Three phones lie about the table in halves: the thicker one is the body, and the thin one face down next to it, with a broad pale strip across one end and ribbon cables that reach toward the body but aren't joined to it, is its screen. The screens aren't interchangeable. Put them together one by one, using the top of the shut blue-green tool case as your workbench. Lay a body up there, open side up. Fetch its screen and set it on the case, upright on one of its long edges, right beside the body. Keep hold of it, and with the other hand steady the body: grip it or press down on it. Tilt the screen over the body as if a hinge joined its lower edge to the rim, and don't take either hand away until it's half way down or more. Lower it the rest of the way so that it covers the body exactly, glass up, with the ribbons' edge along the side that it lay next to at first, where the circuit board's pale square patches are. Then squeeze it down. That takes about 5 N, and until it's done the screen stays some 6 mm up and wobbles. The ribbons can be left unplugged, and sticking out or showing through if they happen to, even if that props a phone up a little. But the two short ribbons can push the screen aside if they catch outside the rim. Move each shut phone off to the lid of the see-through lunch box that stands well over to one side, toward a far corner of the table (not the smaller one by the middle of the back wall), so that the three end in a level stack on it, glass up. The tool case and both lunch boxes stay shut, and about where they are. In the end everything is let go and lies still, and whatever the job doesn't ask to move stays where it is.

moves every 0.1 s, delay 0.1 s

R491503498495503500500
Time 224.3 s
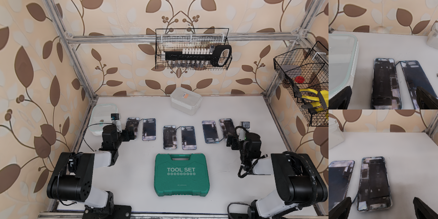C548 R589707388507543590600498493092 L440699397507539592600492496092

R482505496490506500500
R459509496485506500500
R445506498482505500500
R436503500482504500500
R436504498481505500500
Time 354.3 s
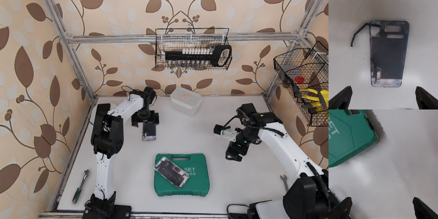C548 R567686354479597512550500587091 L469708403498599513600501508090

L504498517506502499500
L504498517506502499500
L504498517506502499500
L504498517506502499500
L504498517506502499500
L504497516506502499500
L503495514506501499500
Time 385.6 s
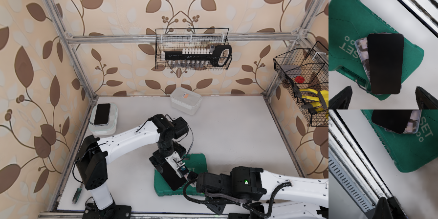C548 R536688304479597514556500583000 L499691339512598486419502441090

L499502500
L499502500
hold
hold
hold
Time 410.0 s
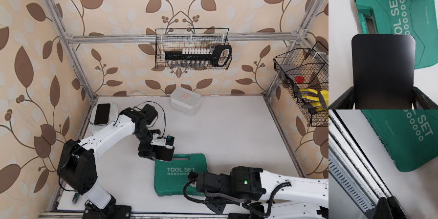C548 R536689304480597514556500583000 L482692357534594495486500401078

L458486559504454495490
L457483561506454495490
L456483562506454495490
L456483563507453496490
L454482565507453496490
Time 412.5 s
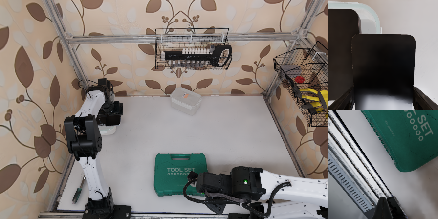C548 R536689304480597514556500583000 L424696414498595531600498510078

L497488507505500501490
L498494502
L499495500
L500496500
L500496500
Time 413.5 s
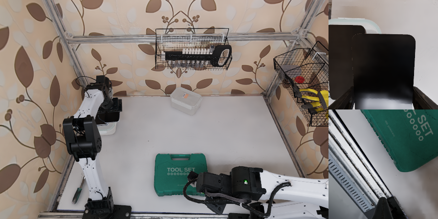C548 R536689304480597514556500583000 L424692416497593537599499510078

L500503499
L501503499
L501503499
L501503499
L500503499
L500502499
L501502499
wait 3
L494502502499502500490
L488504504498503499490
L474507508498503499490
L463510512498502500490
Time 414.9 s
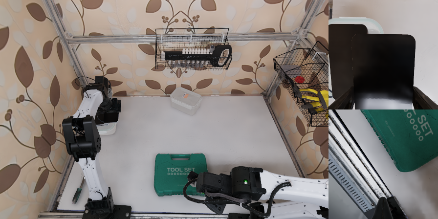C548 R536689304480597514556500583000 L421692416497593536600500509078

L459516516
L460519517499502500490
L474521512498501499490
L485522506498501499490
L497520505
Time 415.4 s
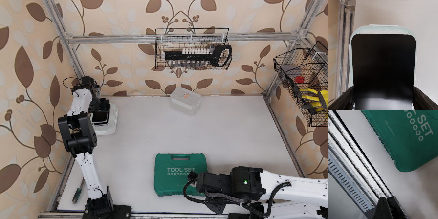C548 R536689304480597514556500583000 L404696420494593535599502511078

L501520505499501498490
L503520503
L503517503
L502515503
L503515503
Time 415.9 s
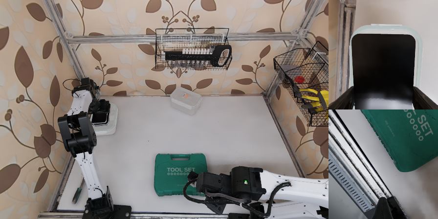C548 R536689304480597514556500583000 L404698421494593536599503511078

L503515502498500498490
L503515502498500498490
L503513501498500498490
L503508501
L502502501
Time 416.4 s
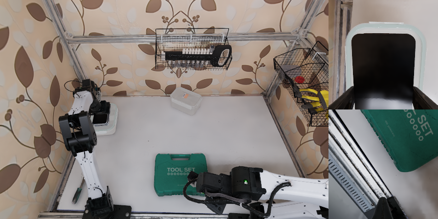C548 R536689304480597514556500583000 L404701421495594535599502511078

hold
hold
hold
L501500500500500500515
L500501500500500500515
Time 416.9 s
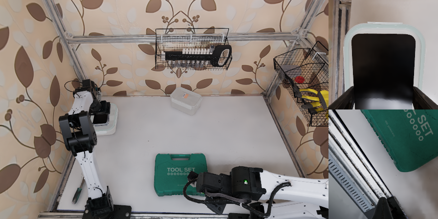C548 R536689304480597514556500583000 L404702421495594535599501510078

L500501499500500500513
L500501497
L501502496
L501502496
L501493496
L501483497501500500500
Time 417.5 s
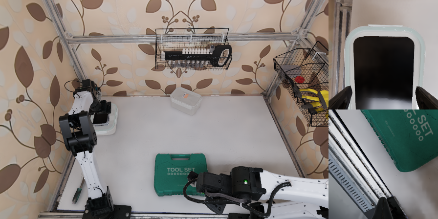C548 R536689304480597514556500583000 L404702422495593536599501510091

L502474494
L503466493
L505454490502499501500
L508444488503498502500
L517446485503497502500
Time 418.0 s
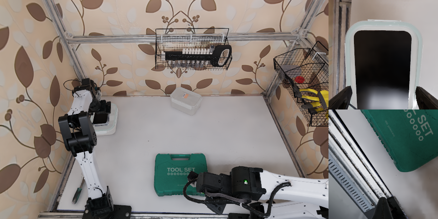C548 R536689304480597514556500583000 L405698420496594534599501511091

L527455481502497502500
L537467480501498502500
L538475480501498502500
L530483482500497502500
L523484485500497502500
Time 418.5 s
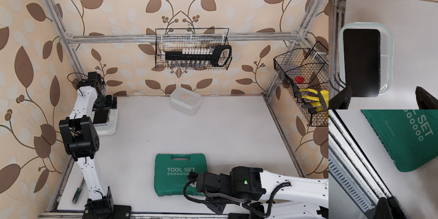C548 R536689304480597514556500583000 L418686416496593536599500510091

L518484487501497502500
L516484487501497502500
L511485488501497502500
L510486491501498502500
L507489493
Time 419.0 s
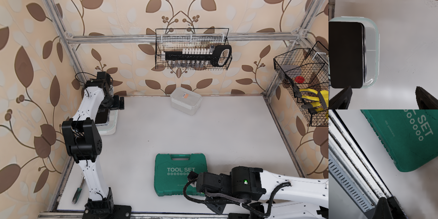C548 R536689304480597514556500583000 L427684413497593536599499511091

L506491493501499502500
L505491493
L500493494500500502500
L497493497
L495494498
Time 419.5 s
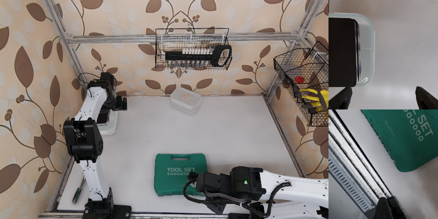C548 R536689304480597514556500583000 L430685412497594534599499511091

L495495498500500502500
L496495498
L497495498
L497495498
L497495498
L497495498
L497495499
L497495499
L498494500
L498495501
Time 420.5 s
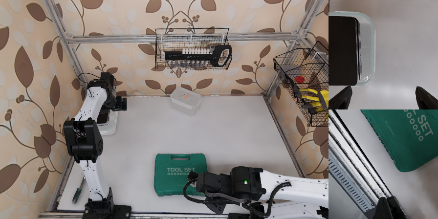C548 R536689304480597514556500583000 L430685412496594533599500511091

L499496501
L499497501
hold
hold
R500500500500500500540
R500500500500500500540
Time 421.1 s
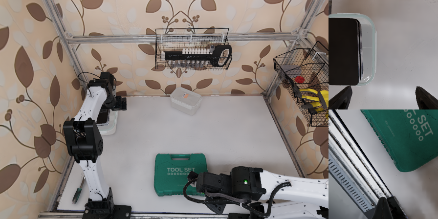C548 R536689304480597514556500583007 L429685412495594534599501511091

R500500500500500500540
R500500500500500500540
R500500500500500500540
R500500499499500500527
R500499500499500500510
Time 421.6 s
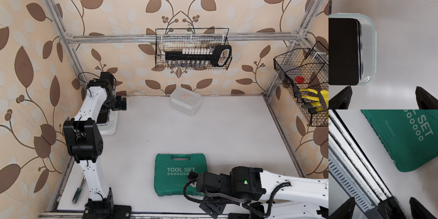C548 R536689304480597514556500583085 L429685412495594534599501511091

hold
hold
hold
hold
hold
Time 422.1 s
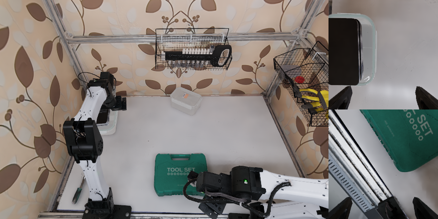C548 R536689304480597514556500583091 L429684412495594534599501511091

hold
hold
hold
hold
hold
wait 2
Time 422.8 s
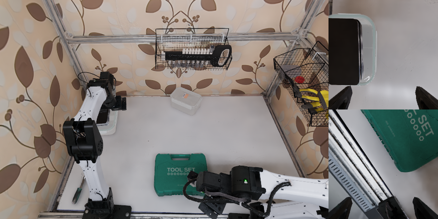C548 R536689304479597513556501583091 L429684412495594534599501511091

hold
hold
hold
hold
hold
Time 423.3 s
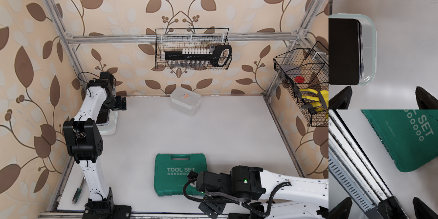C548 R536689304479597513556500583091 L429684412495594534599501511091

hold
